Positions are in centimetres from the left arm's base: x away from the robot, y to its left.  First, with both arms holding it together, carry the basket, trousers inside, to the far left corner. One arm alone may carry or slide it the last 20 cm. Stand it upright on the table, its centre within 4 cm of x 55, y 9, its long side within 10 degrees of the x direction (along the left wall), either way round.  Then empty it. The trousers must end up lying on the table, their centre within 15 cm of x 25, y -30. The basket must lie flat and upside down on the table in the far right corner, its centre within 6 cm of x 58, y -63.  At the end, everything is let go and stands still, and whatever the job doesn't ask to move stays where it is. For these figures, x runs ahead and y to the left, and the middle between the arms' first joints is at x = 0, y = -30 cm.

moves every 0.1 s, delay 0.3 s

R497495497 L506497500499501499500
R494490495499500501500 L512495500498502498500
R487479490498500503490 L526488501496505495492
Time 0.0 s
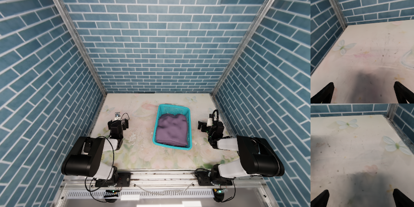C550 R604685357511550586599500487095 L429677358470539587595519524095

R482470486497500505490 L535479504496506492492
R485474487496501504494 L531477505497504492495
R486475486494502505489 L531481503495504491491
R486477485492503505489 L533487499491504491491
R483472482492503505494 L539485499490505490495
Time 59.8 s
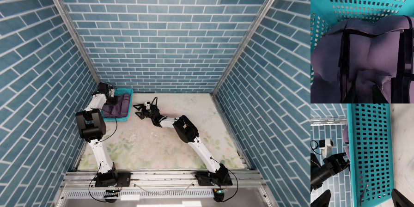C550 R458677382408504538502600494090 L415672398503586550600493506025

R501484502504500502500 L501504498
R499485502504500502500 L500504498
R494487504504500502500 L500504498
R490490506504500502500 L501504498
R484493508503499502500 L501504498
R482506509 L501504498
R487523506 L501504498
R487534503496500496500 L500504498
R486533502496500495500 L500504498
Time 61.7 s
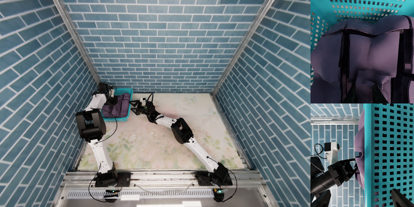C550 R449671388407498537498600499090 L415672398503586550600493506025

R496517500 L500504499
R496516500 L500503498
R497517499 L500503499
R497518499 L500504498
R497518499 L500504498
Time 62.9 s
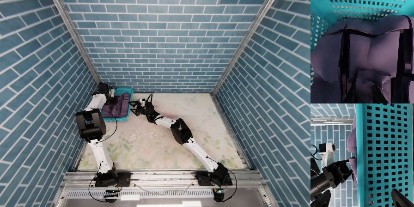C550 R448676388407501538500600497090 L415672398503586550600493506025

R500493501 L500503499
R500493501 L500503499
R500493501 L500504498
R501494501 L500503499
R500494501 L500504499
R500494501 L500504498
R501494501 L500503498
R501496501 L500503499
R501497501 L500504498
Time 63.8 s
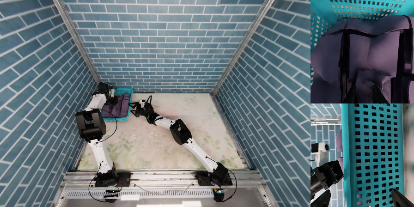C550 R447678388408502538501600497090 L415672398503586550600493506025

R501497501 L500503498
R501497501 L500503499
R501497501 L500501500
R501497501 L500500500500500500490
R501497500
R501497500
R501497500
R501497500
R501497501
R501497500
R501497500
R501497500
R501497500
R501497501
R501497501
R501497500
R500497500
R501497501
R501497500
R500497500
R501497500
R501497501
R501497501
R501497500
R500497500
R501497500
R501497500
R501497500
R500497500
R501497501
R501495500
R501493500
R501491500501500501460
R501488500501500501460
R501487500501500501460
R501485500501500501460
R501484500501500501460
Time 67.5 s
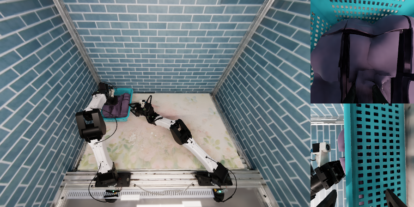C550 R447677388408502538501600497051 L415672398503586550600493506025

R501491500499500499477
R501499499497500498493
R500498499497500498493
R500498499497500498493
R500498499497500498493
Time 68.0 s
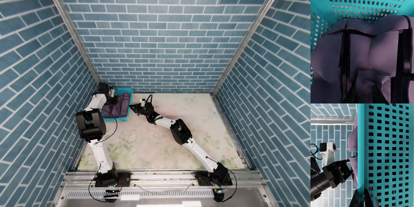C550 R447674388408498538498600500008 L415672398503586551600493507025

R500498499497500498493 L501495499
R501498499497500498493 L501490499499500501490
R501499499497500498493 L501478497499500502490
R500499499498499498493 L501466497500500503490
L501453497503500504490
L501441499507500505490
L501437501510500505490
L500425501514500505490
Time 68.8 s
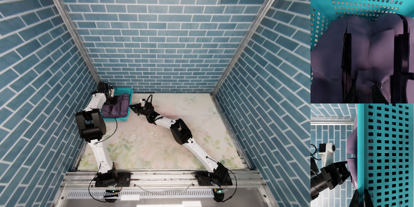C550 R447674388408499538499600500008 L416670396502589546599493508024

L499428504516500505490
L499417503519500505490
L498423506519500505490
L498416505521500505490
L498423508520501505490
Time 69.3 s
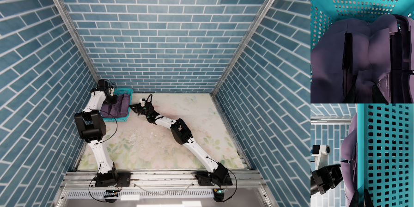C550 R447673388407500538500600500008 L417665393501590544600495508024

L497430510519501505490
L497421510522501505490
L497425510522501505490
L497427511522501505490
L498416510525501506490
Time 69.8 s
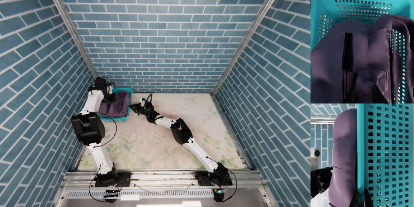C550 R447673388407500538500600500008 L417658391501588547600495508024

L498422511523501505490
L497428511522501505490
L497419509524501505490
R500502500 L497423510523501505490
L498424510523501505490
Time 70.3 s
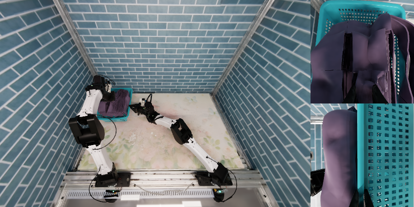C550 R447673388407500538500600499008 L417651390500586551600496508024

L498427512523501505490
R500502500 L498429512522501505490
R500502500 L498417510525501505490
R500502500 L498417510525501505490
L498418510525501505490
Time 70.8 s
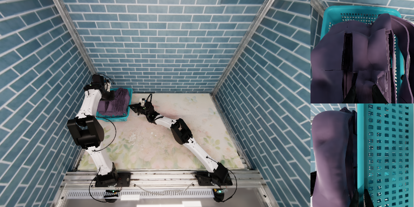C550 R447673388407500538500600499008 L417648390499585553600496508024

L498423511524501505490
R500502500 L498429512523501505490
L499417510525501505490
L499418510525501505490
R500502500 L498419510525501505490
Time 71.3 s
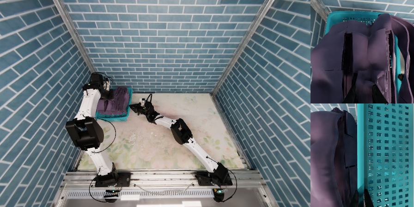C550 R447673388407500538500600499008 L417644389499583555600496507024

L498423510524501505490
L498428510523501505490
L499416508526501505490
L499417508526501505490
L499418508526501505490
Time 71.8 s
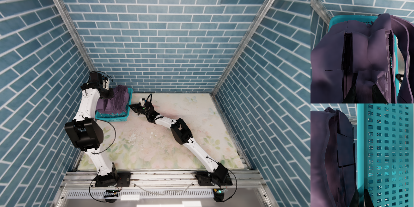C550 R447672388407500538500600499008 L417641389499582558600497507024

R500502500 L499421509525501505490
L499425510524501505490
L499428511523502505490
L499428510523501505490
L499428510523501505490
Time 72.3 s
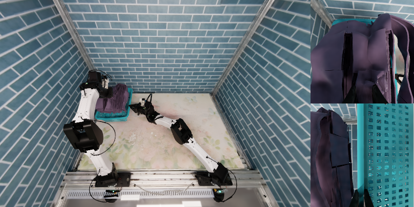C550 R447673388407501538500600498008 L417637388498580560600497508024

L499415507527501505490
L498415507527501505490
L499416507526501505490
L500419508526502505490
L500424508524502505490
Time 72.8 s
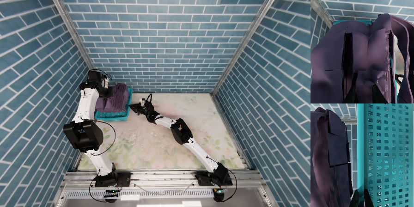C550 R447673388407501538500600498008 L417636388498580561600497508024

L500428508523502505490
L500428508523502505490
L500429508523502505490
L500414506527502505490
L500415506527502505490
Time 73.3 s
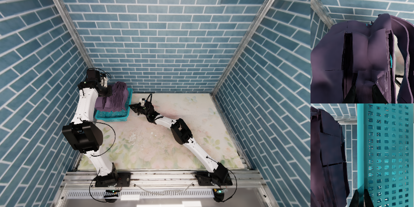C550 R447673388407501538500600498008 L418633388498578562600497507024

L500416506527502505490
L500419506526502505490
L499423507525501505490
L499426507524501505490
L499427507524501505490
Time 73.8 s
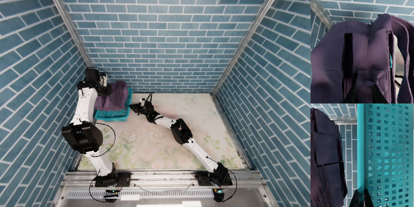C550 R447673388407501538500600498008 L418630388498577564600497507024

L499427507524501505490
L499427507524501505490
L499427507524501505490
L499427507524501505490
L499418505526501505490
L499425504524501505490
L499436505521501504490
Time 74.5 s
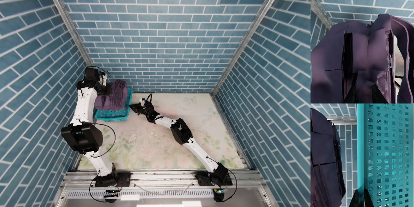C550 R447673388407501538500600498008 L418627388497574567600497507024

L498454506516501503490
L497468508512501503490
L496474509511500502490
L496474508510500502490
L496473508510500502490
